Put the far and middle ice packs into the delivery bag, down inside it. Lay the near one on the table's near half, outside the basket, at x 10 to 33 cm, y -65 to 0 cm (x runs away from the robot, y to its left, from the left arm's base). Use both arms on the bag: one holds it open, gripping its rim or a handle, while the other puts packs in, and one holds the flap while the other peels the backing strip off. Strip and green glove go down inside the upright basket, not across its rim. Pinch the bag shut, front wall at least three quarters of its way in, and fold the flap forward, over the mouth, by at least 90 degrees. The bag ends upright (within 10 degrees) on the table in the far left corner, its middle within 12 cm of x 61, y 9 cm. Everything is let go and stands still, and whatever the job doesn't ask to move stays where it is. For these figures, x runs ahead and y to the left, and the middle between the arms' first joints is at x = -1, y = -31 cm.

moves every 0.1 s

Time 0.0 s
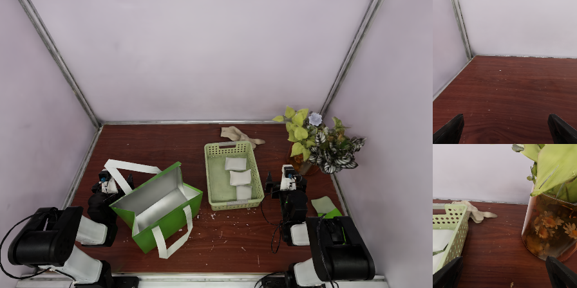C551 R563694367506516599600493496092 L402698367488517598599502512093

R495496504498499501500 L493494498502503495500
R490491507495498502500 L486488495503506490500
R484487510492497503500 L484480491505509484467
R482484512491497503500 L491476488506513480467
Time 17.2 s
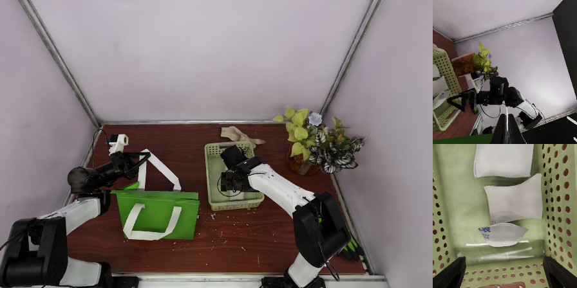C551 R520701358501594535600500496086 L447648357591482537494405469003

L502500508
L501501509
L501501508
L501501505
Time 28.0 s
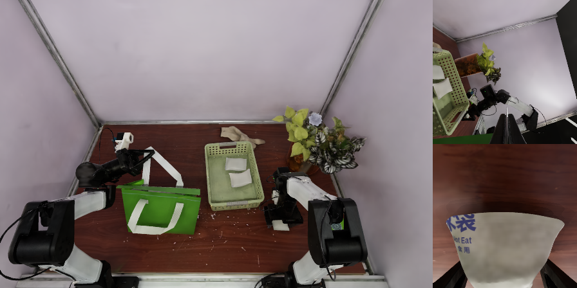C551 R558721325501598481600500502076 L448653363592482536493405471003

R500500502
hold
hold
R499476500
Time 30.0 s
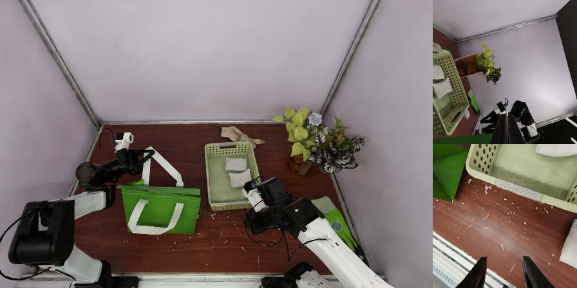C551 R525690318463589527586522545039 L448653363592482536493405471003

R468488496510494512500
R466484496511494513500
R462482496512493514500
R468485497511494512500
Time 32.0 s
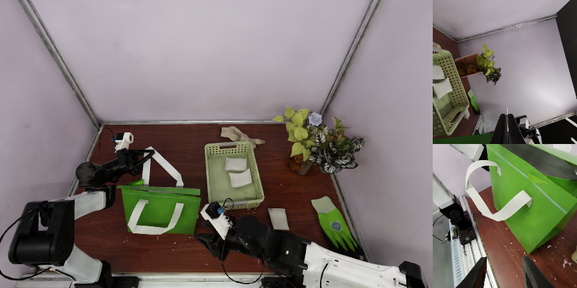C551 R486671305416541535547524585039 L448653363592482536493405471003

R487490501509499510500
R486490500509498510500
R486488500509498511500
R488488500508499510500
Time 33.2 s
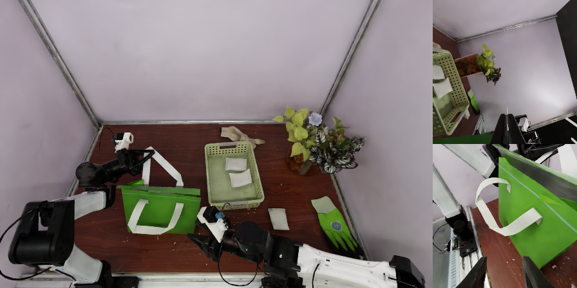C551 R481668305411527537543520588039 L448653363592482536493405471003

hold
hold
R500502499
R500502499
R500502499
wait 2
R495505504501501502500
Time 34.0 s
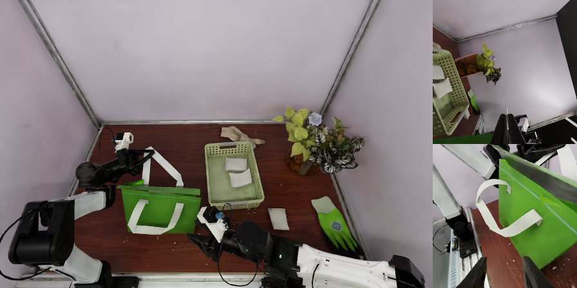C551 R481668305411526537543520588039 L448653363592482536493405471003

R490510509502501504500
R487512512503502507500
R485506514505502510500
R485496515506503513500
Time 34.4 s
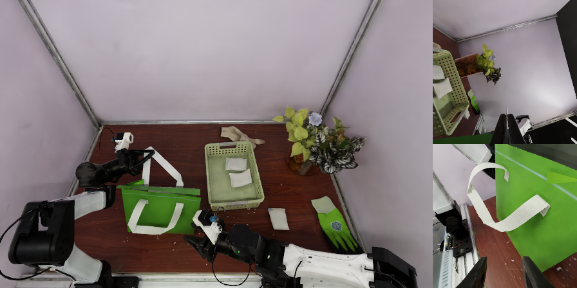C551 R477678306411527537543520588039 L448653363592482536493405471003

R485490517507503515500
R485488517508503515500
R486488517508503515500
R484486516507503513500
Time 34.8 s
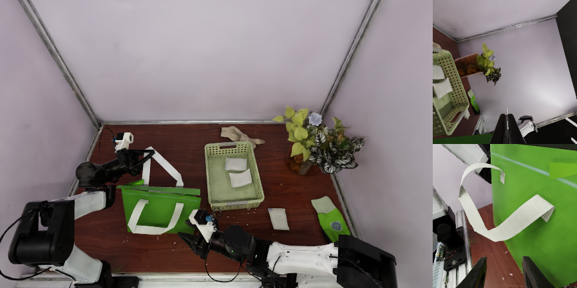C551 R472681310410518540543520588039 L448653363592482536493405471003

R484484516506503511500
R482482516505502509500
R480480516505502508500
R483480506507502508500 L500499500
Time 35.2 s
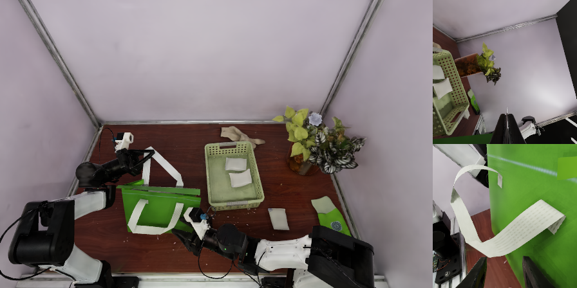C551 R467682313410514541543520588039 L448653363592482536493405471003

R489484494509502506500 L500497500
R493487486511502505500 L500496500
R495491481512502505500 L500495500
R498501483511504503500 L500494500
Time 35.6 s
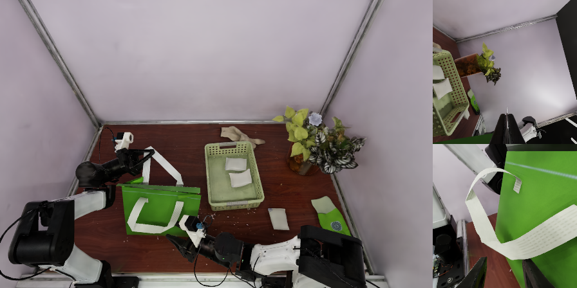C551 R464681307409507542542514590039 L448653363592482536493404471003

R500506484511505502500 L500493499
R500499492509504502500 L500493499
R501497495508504503500 L500493498
R501496496507504504500 L500493498
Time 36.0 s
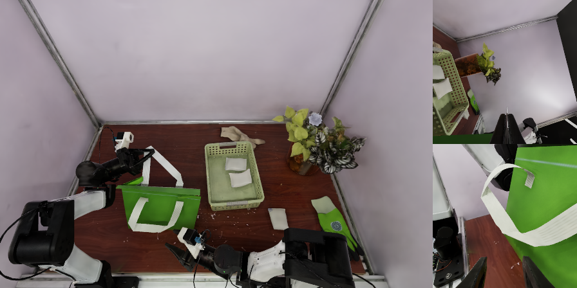C551 R463683303410504544544507589039 L448653363592483536493404472003

R500502492507503502500 L500493498
R500502495505502502500 L500493497
R500498498505503502500 L500493497
R500498498504502503500 L500494498
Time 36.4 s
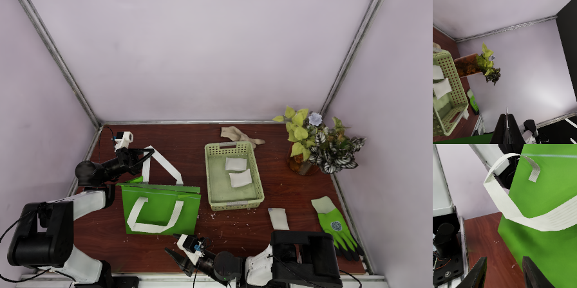C551 R463685300411501545545504589039 L448652363592482536493404471003

R500501496504502502500 L500496499
R500503495504501501500
R500502495504501501500
R500500496504501501500
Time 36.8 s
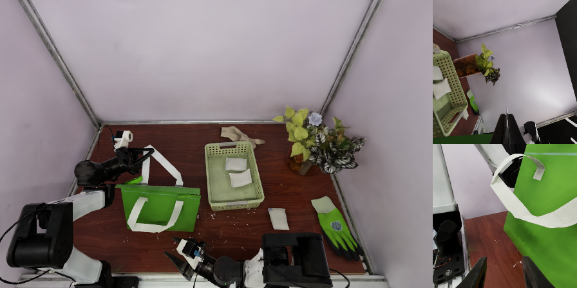C551 R463687298411500545545501589039 L448651363592482536493404471003

R500500499503501501500
hold
hold
hold
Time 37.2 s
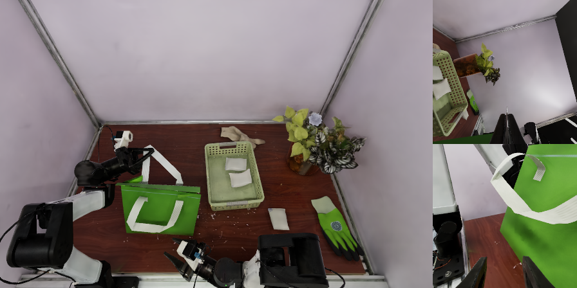C551 R463686298411498546546501589039 L448651363592482536493404471003

hold
hold
hold
hold
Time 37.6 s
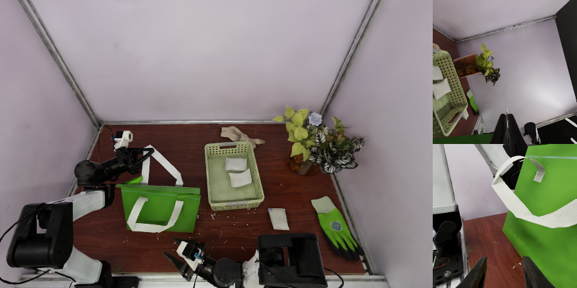C551 R463687298411498546546500589039 L448651363592482536493404471003

hold
hold
hold
hold
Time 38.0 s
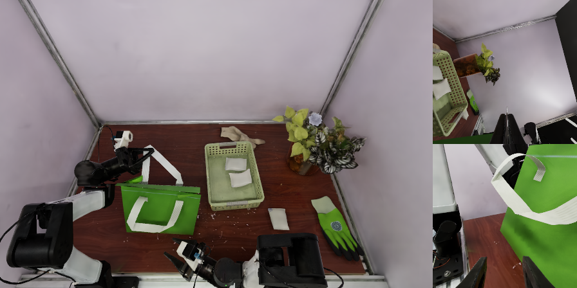C551 R463687298411498546546500589039 L448651363592482536493404471003

hold
hold
hold
hold
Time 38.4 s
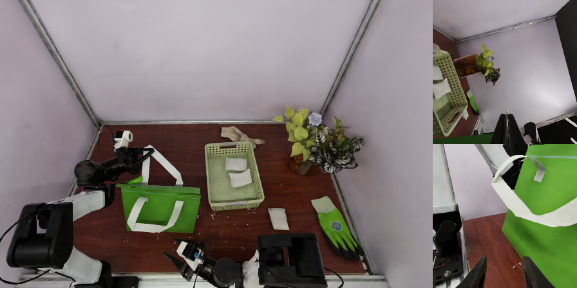C551 R463687298411498546546500589039 L448651363592482536493404471003

hold
hold
hold
hold
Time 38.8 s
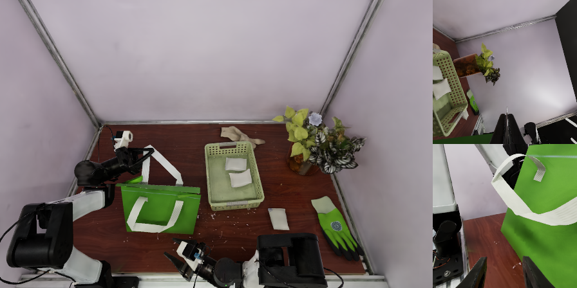C551 R463687298411498546546500589039 L448651363592482536493404471003

hold
hold
hold
hold
hold
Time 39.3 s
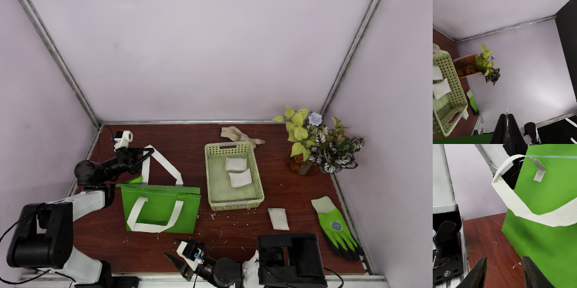C551 R463687298411498546546500589039 L448651363592482536493404471003

hold
hold
hold
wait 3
R495498497500498496500
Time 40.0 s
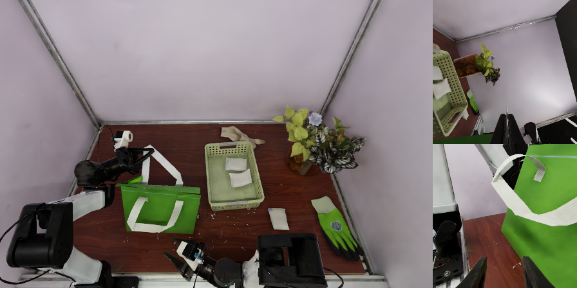C551 R463687298411498546546499589039 L448651363592482536493404471003

R490496494500497493500
R486491491501495490500
R482486489501494489500
R482490487501492487512
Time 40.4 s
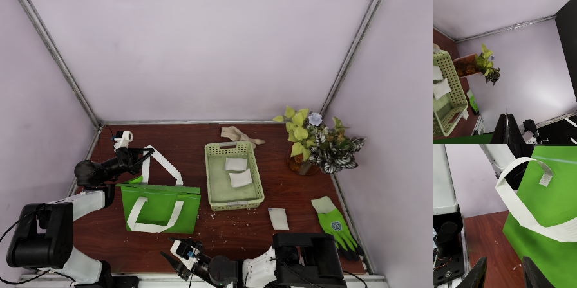C551 R460683298411504545544496589041 L448651363592482536493404471003

R483496486500491484512
R485498486500491482506
R486495487500491482500
R488491488500492483500
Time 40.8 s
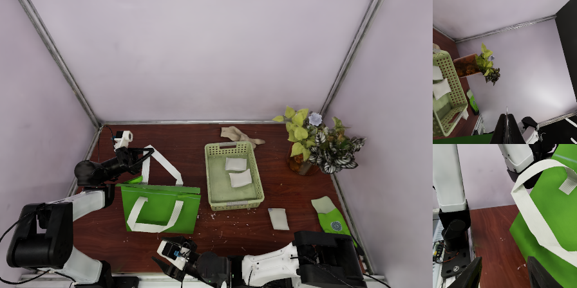C551 R455680295409516539538491592050 L448651363592482536493404471003

R489490489500492483500
R491490491500492482500
R493488492500492482500
R495486495500492482500
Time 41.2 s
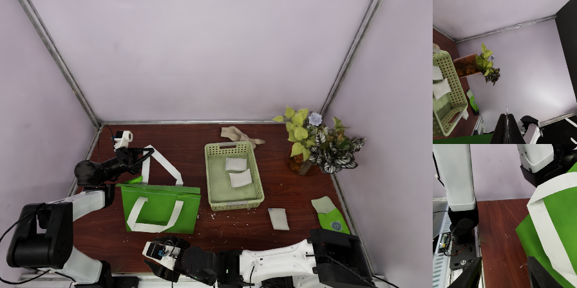C551 R451677292410530532530486595050 L448651363592482536493404471003

R497484498499492482500
R500484504499492482500
R502484507498492481500
R505486508497492480500
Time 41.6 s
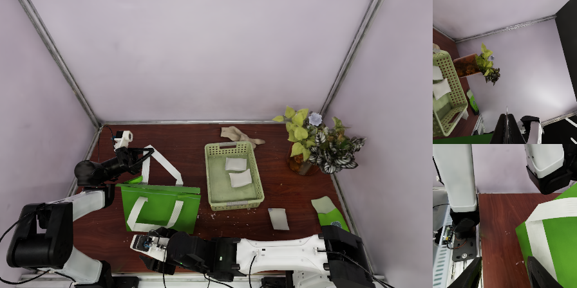C551 R449670295414543527522484596050 L448651363592482536493405471003

R505488508496491479500
R507495509495491478500
R509500510493490476500
R512504510492490476500
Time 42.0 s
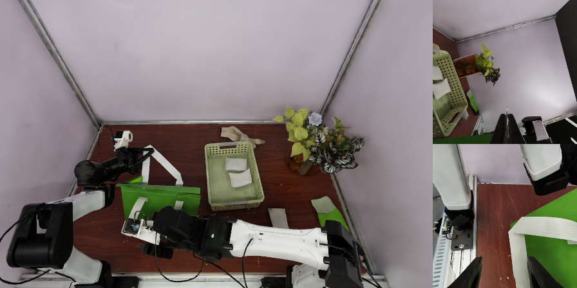C551 R448665301422559521515484598050 L448651363592482536493405471003

R513504509490491476500
R516506506489492476500
R518507503488493476500
R520509499487495475500
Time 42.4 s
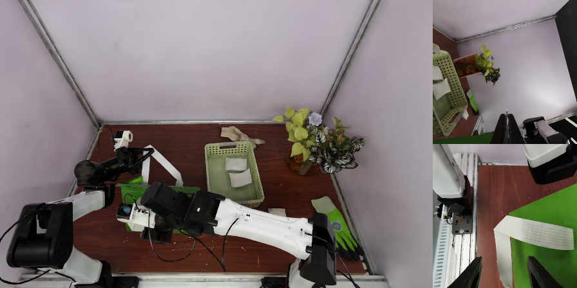C551 R449664307435575513508490599050 L448651363592482536493405471003

R521510496486497475500
R514519494489498480500
R510525493491498485500
R506526493494498490500
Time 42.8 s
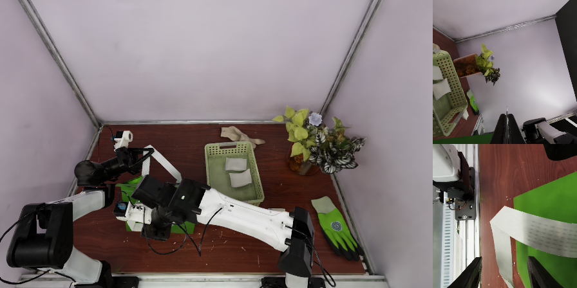C551 R450670307448586506506497600050 L448651363592482536493405471003

R502517495495498495500
R499512496497499497500
R498511496497499499500
R496511497
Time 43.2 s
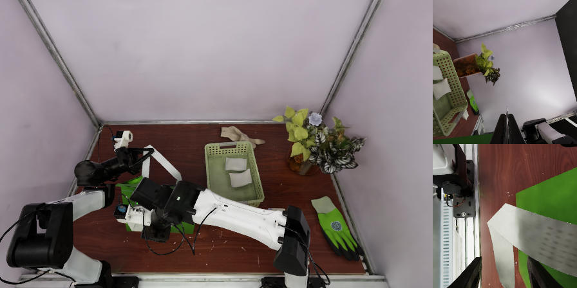C551 R450674307451587504506498600050 L448651363592482536493405471003

R496511497
R495510497
R495509497
R495509497
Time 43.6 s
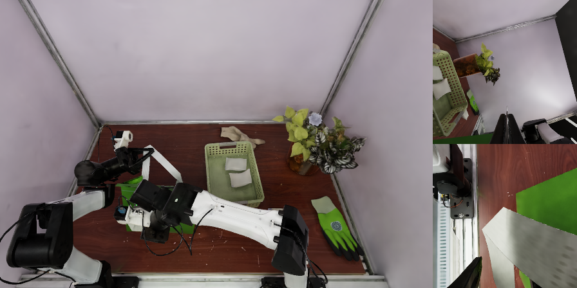C551 R449677308451587504506498600050 L448651363592482536493405471003

R496507497
R498505497
R500503496
R500502496
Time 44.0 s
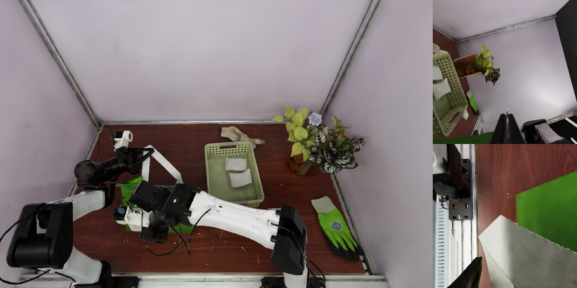C551 R448678308451587504506498600050 L448651363592482536493405471003

R501502496
R501501497
R501501497
R501501498
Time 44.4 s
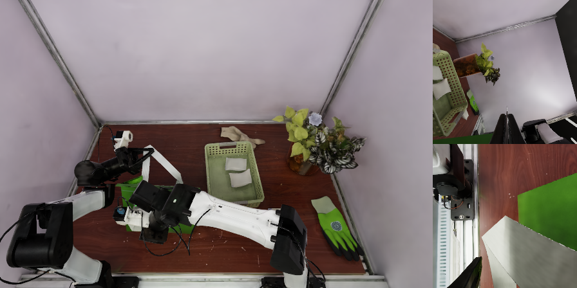C551 R447678307450587503505500600050 L448651363592482536493405471003

R502501498
R502501499
hold
hold
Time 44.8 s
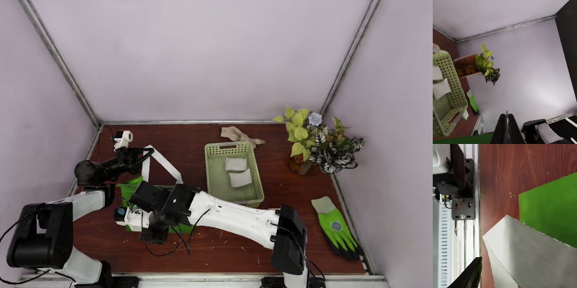C551 R448678307451587502505501600050 L448651363592482536493405471003

hold
hold
hold
hold
R500501493500500500486
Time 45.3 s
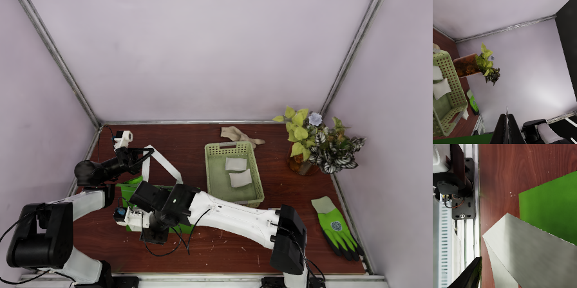C551 R448678307451587502506501600047 L448651363592482536493405471003

R500503484500500500486
R499505475501500500493
R496503469
R495498470503500504500
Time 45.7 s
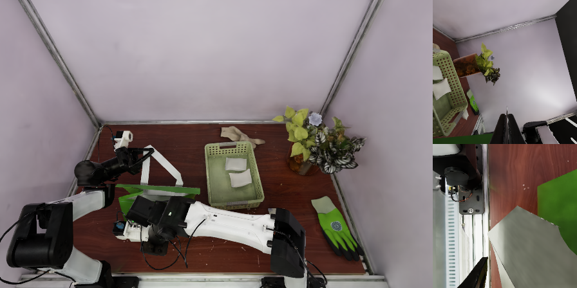C551 R448685298456590498503503600037 L448651363592482536493405471003

R494494475503501506500
R495488486503502507500
R494488490503503507500
R494489491504503506500
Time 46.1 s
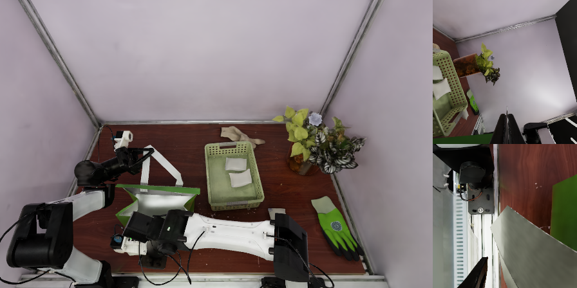C551 R448687291456590499504503600037 L448651363592482536493404471003

R495491489503502506500
R495489491503501506500
R496489494503501506500
R496488494503501506500
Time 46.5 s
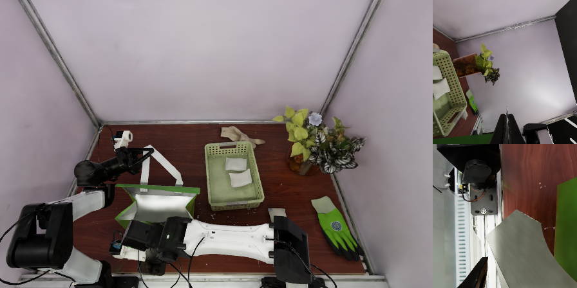C551 R448689289455590500505502600037 L448651363592482536493404472003

R496489492503501505500
R496490491502500505500
R496491491502500505500
R497492492502500505500
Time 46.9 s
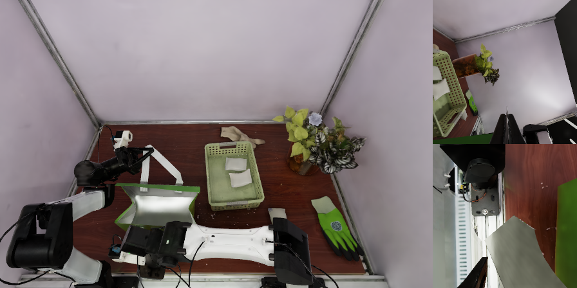C551 R447690287455589501505501600037 L448651363591482537492404472003

R497490493501500505500
R497488494501500505500 L501502499
R497487495501500504500 L501502499
R497487495501500504500
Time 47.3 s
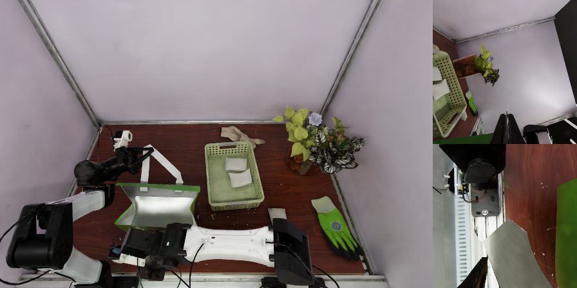C551 R447690287455589502506501600037 L448651363591482537492404472003

R497487495501499504500
R498488495501499504500
R498488495501499504500
R498491497500500503500
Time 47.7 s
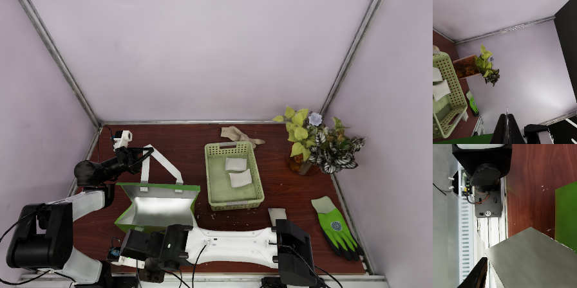C551 R447688285453588502505500600037 L448651363591482536493405470003

R498495500
R498499503
R499499503 L499498503497499498497
R499499503 L499498503497499498497
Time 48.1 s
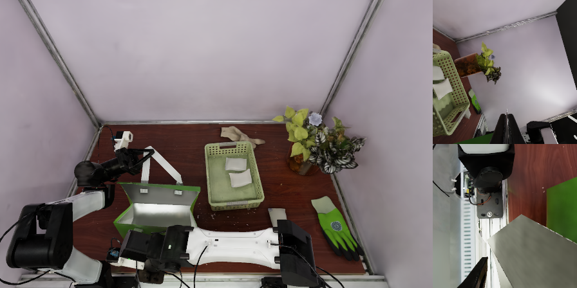C551 R447687284452588502505501600037 L448652362592483535494405469003

R499499503 L499498503497499498498
R499499503 L499498503
R499500502 L499498503
L499498502
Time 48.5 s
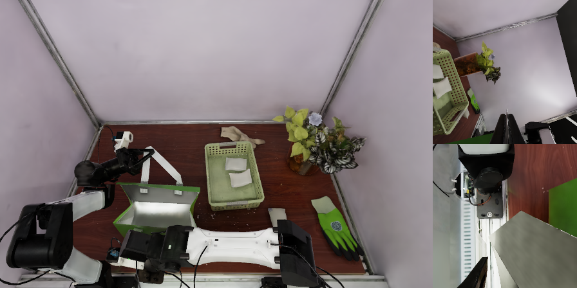C551 R447687284452588502505501600037 L448652362592483535493404471003

L499498502
L499498502
L499498502
L499498501
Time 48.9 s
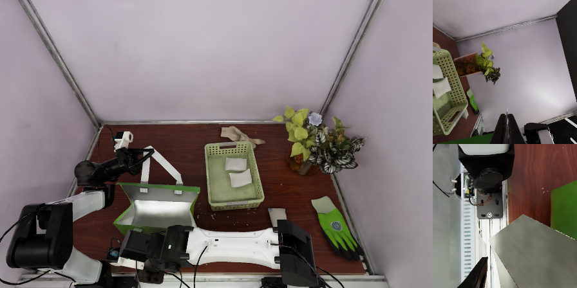C551 R447687284452588502505501600037 L448652363592483536493404472003

L499498501
L499498501
hold
hold
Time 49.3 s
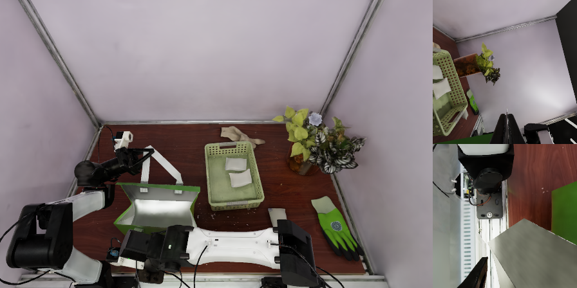C551 R447687285452588502505501600037 L448652363592483536493404472003

hold
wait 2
R500500501500500500510
R500500503500499500510
R508483502500499500506
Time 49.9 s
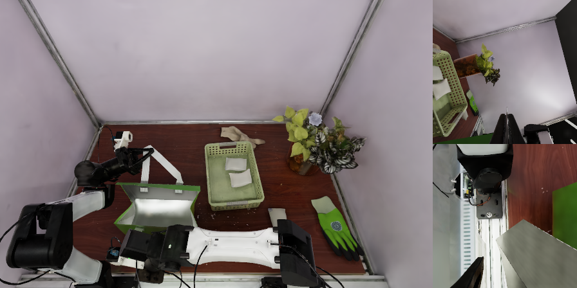C551 R447687285452588502505501600046 L448651363591482537493404472003

R516466502
R525451499
R532443498
R537440501505499503500
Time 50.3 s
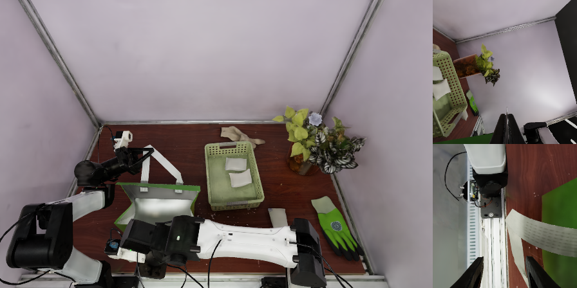C551 R450672285448585502505500600046 L448651363591482537493404472003

R541444505510499504500
R544449517515500507500
R542449528519501509500
R542453540520504511475
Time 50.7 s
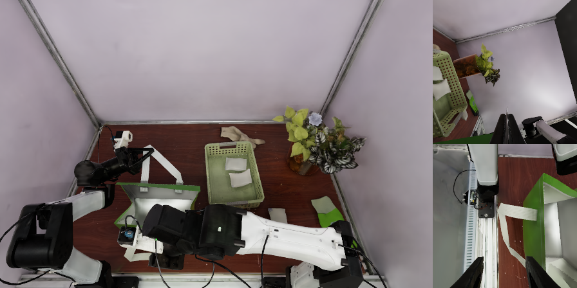C551 R462651290437576512506489599040 L448651363591482537493404472003

R542461546521506509475
R536474545518506506474
R527481541515506505486
R522486538513505504493
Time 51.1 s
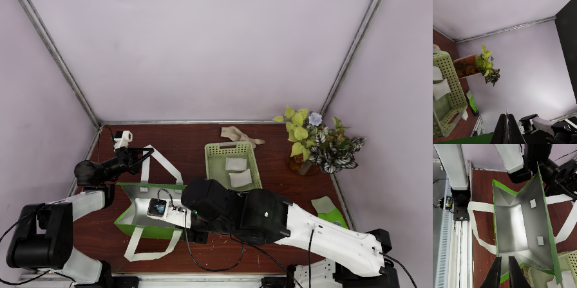C551 R474639303431566529516475596007 L448651363591482537493404472003

R515493527509503502500
R513495529508503501500
R512496532507504501500
R514498539506505501500
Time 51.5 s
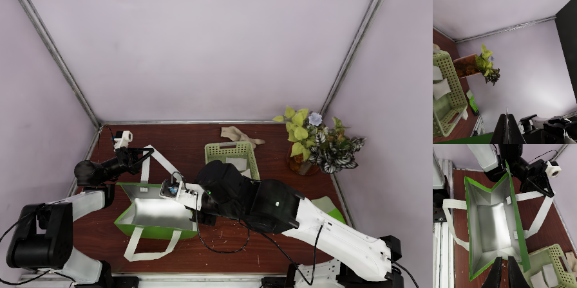C551 R479636315432562539523468592006 L448651363591482536493404472003

R510499527505502501500
R508502527504501500500
R507504529504501500500
R510507538503503500500
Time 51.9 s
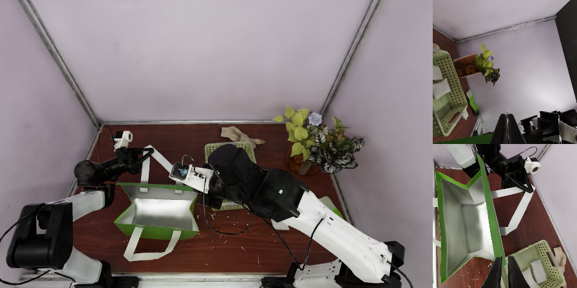C551 R483635326434560545529465589006 L448651363592482536493404472003

R505509529502502499500
R502516528501501498500
R501522530501501497500
R504526538500502496500
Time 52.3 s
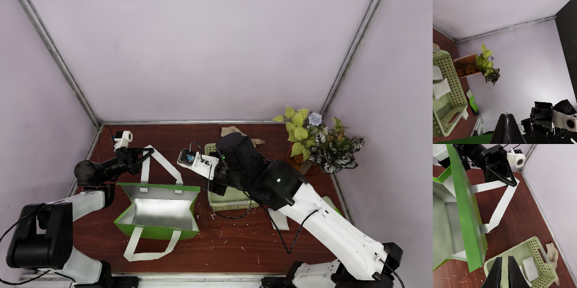C551 R487637336437559550533463587006 L448651363592482536493404471003

R502521530500502497500
R500524527500501497500
R500528527499501496500
R503533533498502495500
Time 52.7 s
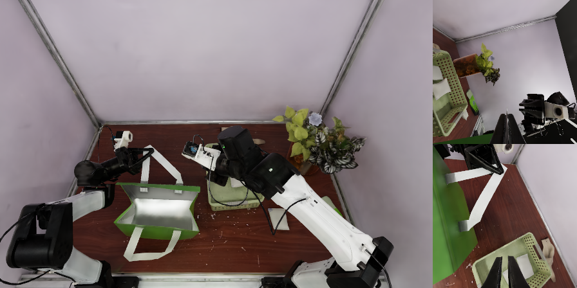C551 R489643346441561552536462585006 L448651363592482536493404471003

R502529527498502495500
R502532525498501495500
R503533525498501495500
R506538530497502494500
